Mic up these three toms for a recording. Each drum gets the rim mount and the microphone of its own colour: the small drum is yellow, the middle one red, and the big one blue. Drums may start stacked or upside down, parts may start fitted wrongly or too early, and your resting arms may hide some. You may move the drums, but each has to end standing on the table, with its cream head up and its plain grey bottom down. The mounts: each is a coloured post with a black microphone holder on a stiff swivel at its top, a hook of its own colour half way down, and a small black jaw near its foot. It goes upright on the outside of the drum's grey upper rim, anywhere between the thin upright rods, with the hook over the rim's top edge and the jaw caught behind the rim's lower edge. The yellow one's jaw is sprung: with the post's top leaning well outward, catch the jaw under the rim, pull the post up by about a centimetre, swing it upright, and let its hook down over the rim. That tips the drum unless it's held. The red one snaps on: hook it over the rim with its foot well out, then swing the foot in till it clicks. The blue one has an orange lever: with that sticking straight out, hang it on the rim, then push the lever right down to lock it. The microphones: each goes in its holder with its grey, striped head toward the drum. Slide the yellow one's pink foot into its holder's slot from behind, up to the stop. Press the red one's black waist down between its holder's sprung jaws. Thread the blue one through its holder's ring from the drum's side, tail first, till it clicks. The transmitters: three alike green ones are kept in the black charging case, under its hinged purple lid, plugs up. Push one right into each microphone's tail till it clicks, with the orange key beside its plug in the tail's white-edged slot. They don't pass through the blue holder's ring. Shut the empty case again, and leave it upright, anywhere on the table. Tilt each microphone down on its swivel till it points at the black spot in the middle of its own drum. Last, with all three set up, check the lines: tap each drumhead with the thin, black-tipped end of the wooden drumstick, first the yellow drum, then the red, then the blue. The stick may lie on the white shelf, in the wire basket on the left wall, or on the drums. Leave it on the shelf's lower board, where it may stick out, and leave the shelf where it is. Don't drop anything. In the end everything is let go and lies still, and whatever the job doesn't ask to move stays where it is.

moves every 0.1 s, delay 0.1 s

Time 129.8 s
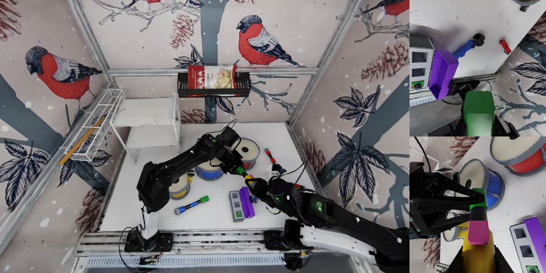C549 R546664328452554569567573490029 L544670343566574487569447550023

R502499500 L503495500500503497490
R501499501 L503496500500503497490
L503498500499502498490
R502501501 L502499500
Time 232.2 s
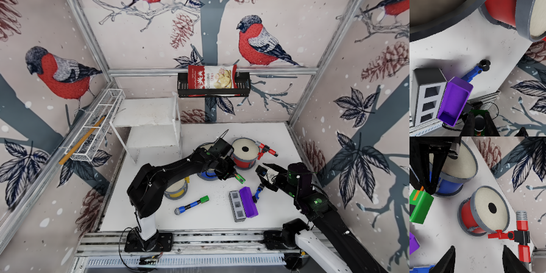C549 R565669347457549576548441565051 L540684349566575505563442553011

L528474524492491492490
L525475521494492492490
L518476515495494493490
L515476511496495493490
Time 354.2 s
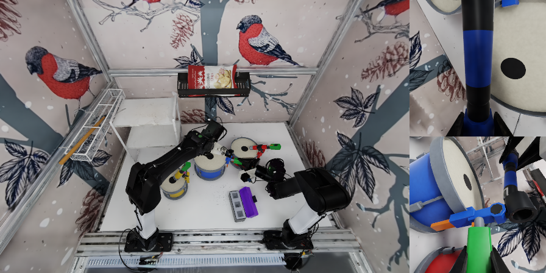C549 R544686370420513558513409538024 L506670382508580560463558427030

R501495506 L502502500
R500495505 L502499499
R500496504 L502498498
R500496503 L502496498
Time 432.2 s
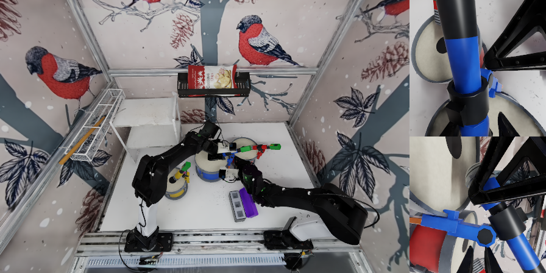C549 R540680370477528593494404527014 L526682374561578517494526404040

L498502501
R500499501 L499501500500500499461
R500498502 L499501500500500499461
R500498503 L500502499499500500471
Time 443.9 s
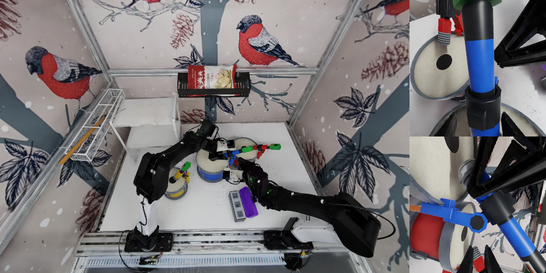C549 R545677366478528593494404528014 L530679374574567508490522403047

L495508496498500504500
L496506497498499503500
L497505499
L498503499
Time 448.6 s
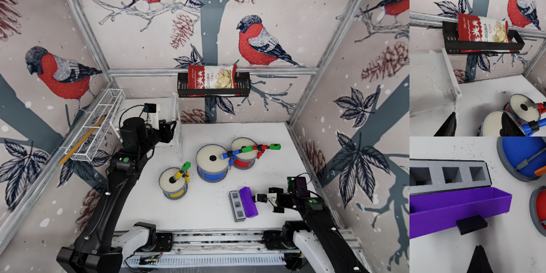C549 R568700325443575535509464593000 L463618372535519592592475470048

L456471488509479479500
L456473487509479479500
L456475485510479479500
L456477484510479479500
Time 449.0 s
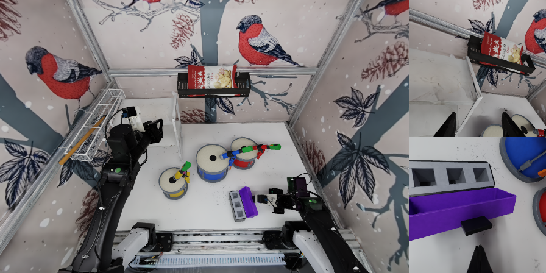C549 R567700324443575534509464593000 L450614368518511598590458489048

L456479483510479479500
L455480482510478480500
L455483481511478480500
L456486480511478481500
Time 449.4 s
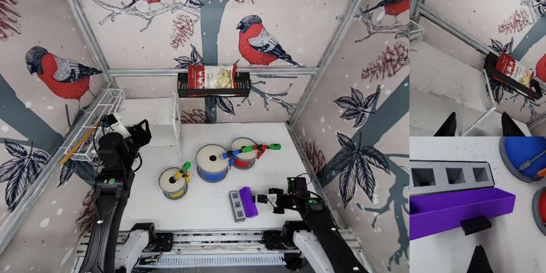C549 R568700325443575535509464593000 L437613362498506600581442505048

L456488478511478481500
L456489477511478481500
L457491476511478482500
L458494475511478482500
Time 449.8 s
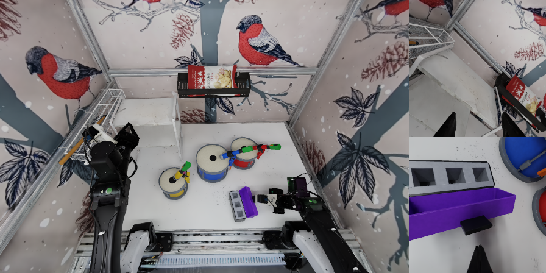C549 R568700325443575535509464593000 L425613356477502597567428518048

L459497474511478483496
L459499472511478484500
L460504471510478484500
L462505470510478484500
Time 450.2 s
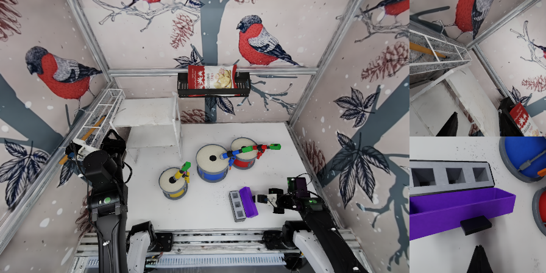C549 R568700325443575535509464593000 L413614347456500590550417525044

L464506468510478485500
L465508467511477485500
L467510465511477486500
L469510465511477487500
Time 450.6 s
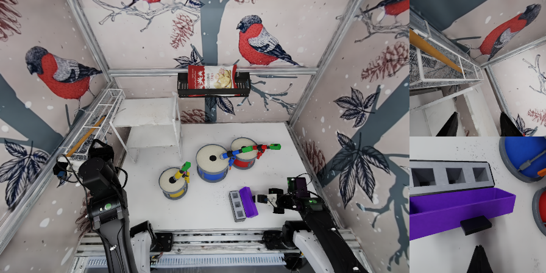C549 R568700325443575535509464593000 L403618338437502578530409527044

L478505473508483491500
L481504475508485492500
L483504477508486493500
L483504477507486494500
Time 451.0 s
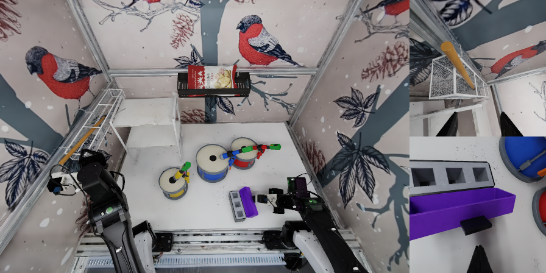C549 R568700325443575535509464593000 L396621330425504567517405525044

L486503481506488495500
L487501487505491497500
L488499491505493499500
L488499494504494499500
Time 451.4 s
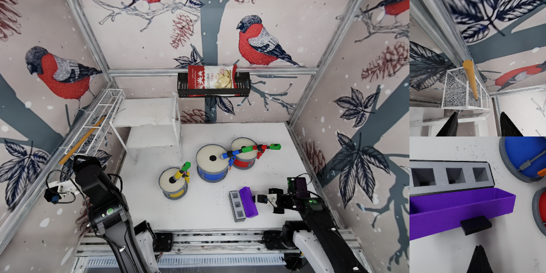C549 R568700325443575535509464593000 L392624326420506559509403523044

L489497497504496500500
L489495500504496501500
L489494501504497501500
L490493502505498502500
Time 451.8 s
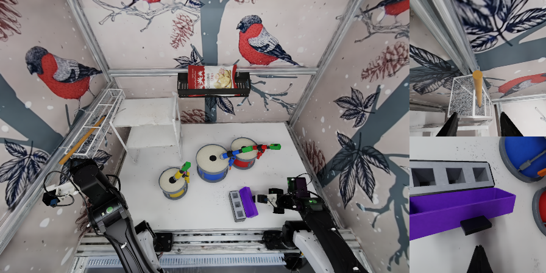C549 R568700325443575535509464593000 L390626326418508556506403523044

L492491500505498502500
L496490501505499503500
L498489501504500503500
L499489501504500503500
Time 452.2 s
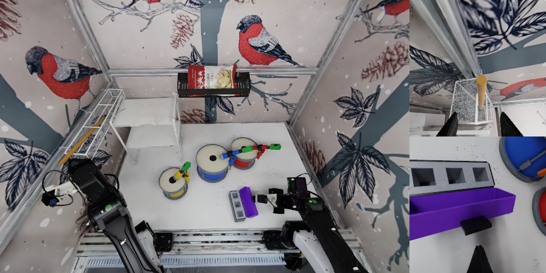C549 R568700325443575535509464593000 L388626326417509555505403522044

L499489501504500503500
L499489500504500503500
L499490500503500503500
L499493500502500502500
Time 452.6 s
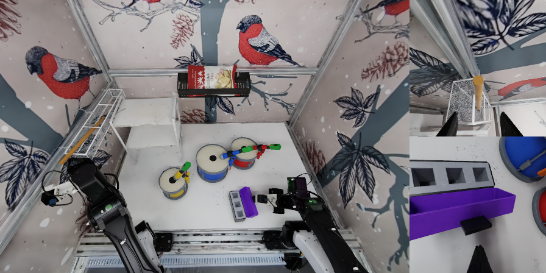C549 R568700325443575535509464593000 L388624326417506555506402520044

L499495500
L500497500
hold
hold
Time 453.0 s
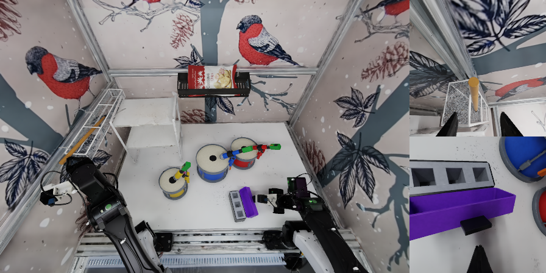C549 R568700325443575535509464593000 L388624326417505555507402519044

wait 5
R496508500499500499500 L497500503500497500500
R492516500 L493501506500494498500
R488519499499500497500 L487502510500489497500
R486516501500502496500 L483502512501485496500
R487498505502504492500 L478500509502487497500
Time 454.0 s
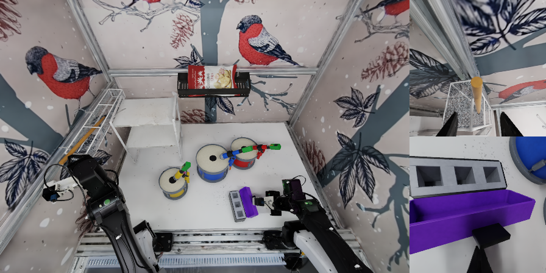C549 R564706322443577530504466594000 L385626331415510551503403523044

R489483508503506490500 L474497505503489499500
R488474509504507488500 L475494501504492501500
R486467511505509487500 L478492502504495502500
R483472509504510486500 L484491503504498502500
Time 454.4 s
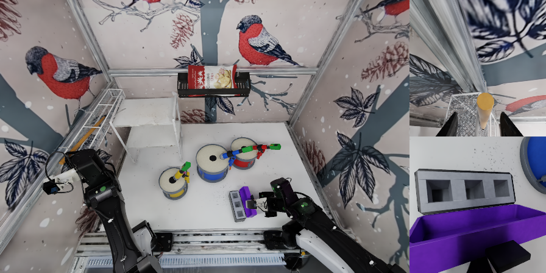C549 R557701321451581531496463593000 L377628334411512543498403524044

R482478507504511485500 L487491505504499502500
R481484507504511484500 L493492504503500502500
R479487507505511484500 L498491501503500502500
R478491508506510484500 L500491499503500502500
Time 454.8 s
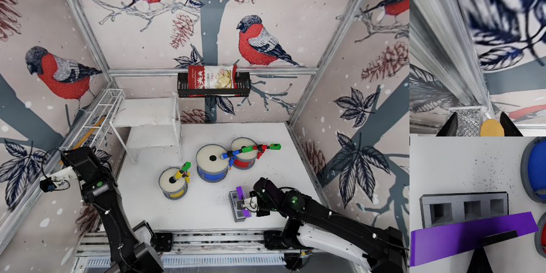C549 R549697320466589531490463592000 L374629335410512543498403524044

R477495507508510485500 L500492498503500501500
R478501507508509485500 L500493498502500501460
R480503506508508486500 L500494498502500501460
R487501507507507490500 L501495499502500501478
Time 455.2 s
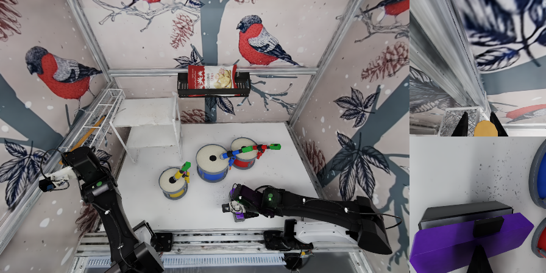C549 R541700319484592535485463592000 L373626335410509543500402521013

R490498505507505492500 L500504499499500499488
R492495503506504491500 L500504499499500499488
R493490501505503493500 L500504499499500499488
R497487501504503495500 L501504499
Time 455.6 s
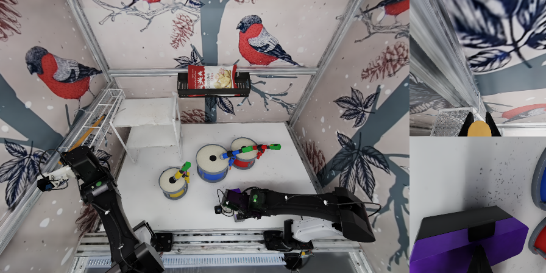C549 R537702319492592538484462591000 L373626335410509543500402521013

R503484501504503497500 L501503500
R504484501504502498500 L501503500
R503484500504501498500 L500503500
R502483500504501499500 L500503500
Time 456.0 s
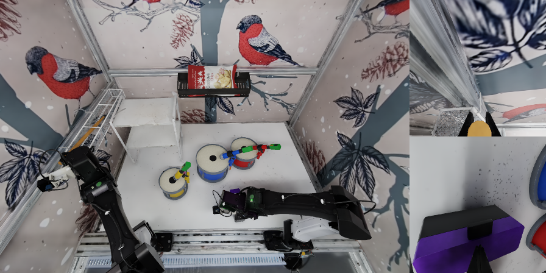C549 R538700318495592538484462591000 L373626335410510543500402521013

R500482500503501500500 L500502500
R500484501503501500500 L500502500
R500487502503501500500 L500502501
R501489502503501500500 L500502501
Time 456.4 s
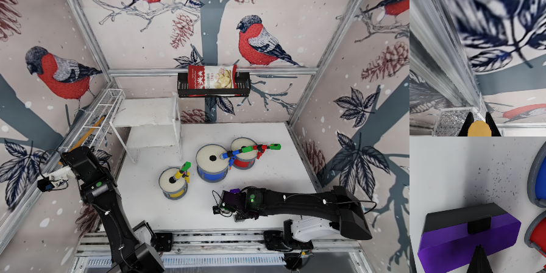C549 R537698318495592538484461591000 L374626335410510543499402521013

R500490502503501500500 L500502500
R500490502503501500500 L500502500
R500490502504501500500
R499491502503501501500
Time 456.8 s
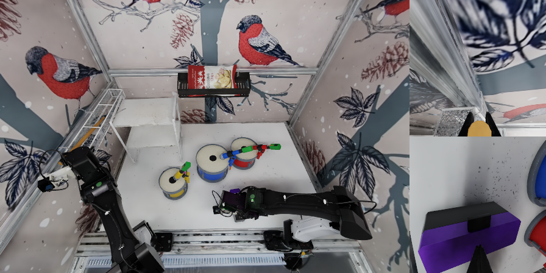C549 R538697318495592539484461591000 L374627335410510543499402521013

R500494502
R501497502
hold
hold
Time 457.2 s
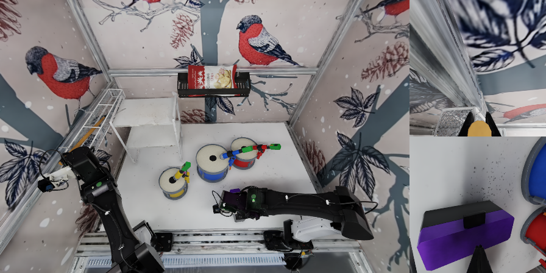C549 R538695318495591541485459590000 L374627335410510543499402521013

hold
hold
R499490501501501503500 L500497490
R498481503501502505500 L500494480
R497478507503504512500 L500491469
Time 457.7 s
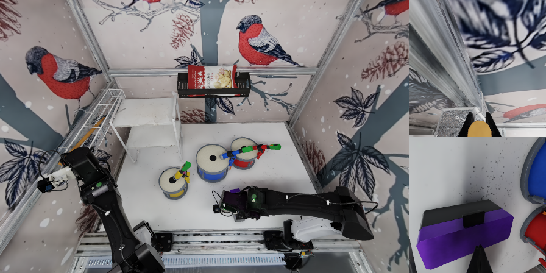C549 R537693318494591541486458590000 L373626332410510542499402521013

R497482510504505517500 L502490466
R498489511504507520500 L503491467
R497496513504507521500 L504492470498504500490
R494499513504507522500 L504490472498505500490
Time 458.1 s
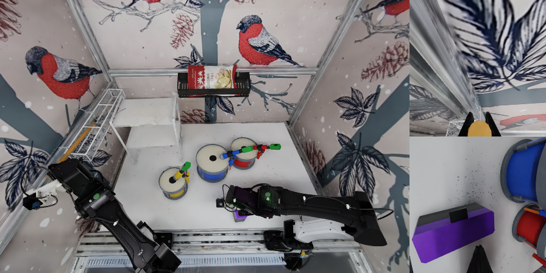C549 R537686321481587546498453588000 L373624320408509539498402519013

R490498513504507524500 L505488472498506500490
R487496513504507526500 L506486473498507500490
R485494513504506527500 L507484475498508501490
R484493513504506528500 L508479480498509501490
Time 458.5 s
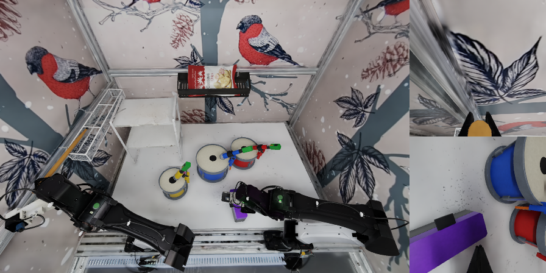C549 R538685325466578553517450585000 L372621304408510537497402518013

R483491513505506529500 L509473483498509502490
R483490513505506529500 L511461494497511503490
R483488514505505529500 L511453504496514504490
R483489511504504524500 L509463511496514503490
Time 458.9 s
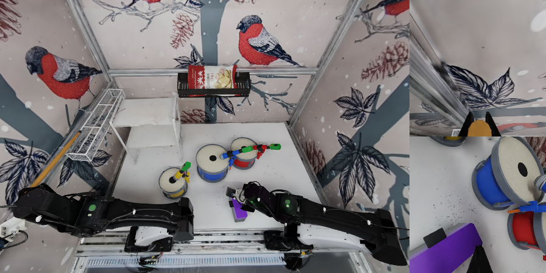C549 R538684328456568559533451581000 L374614297408509538498402518013

R483487511504503524500 L513471517493518504490
R483486512505504526500 L518478521491521505490
R485485513506505529500 L522481525488524507490
R486483514506505531500 L525483528487526509490
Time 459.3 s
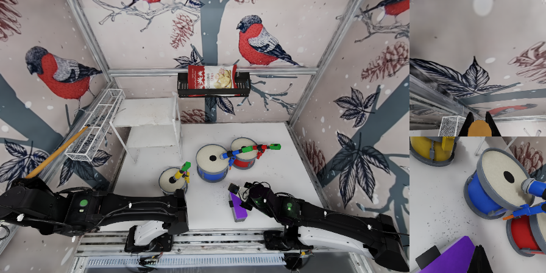C549 R536684331447555565548456576000 L377604301416508553506403524013

R486480512506504528500 L527492530487527509490
R486478511506503526500 L527498529487527509490
R487480507505501520500 L527504528487527509490
R489484505504500515500 L527508527487527509490
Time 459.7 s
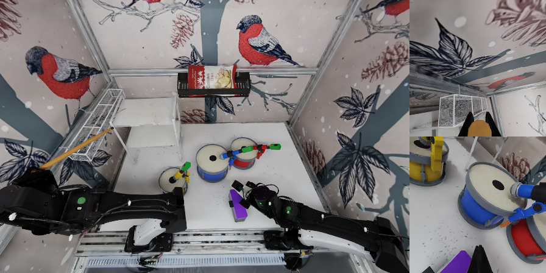C549 R535682334442542569559464572000 L385603309431509571520408532013

R492487503503499511500 L527512528487528509490
R493491502502499508500 L528515528487528510490
R494494501502499507500 L528520528488528510490
R494495501502499506500 L528523526488527510490
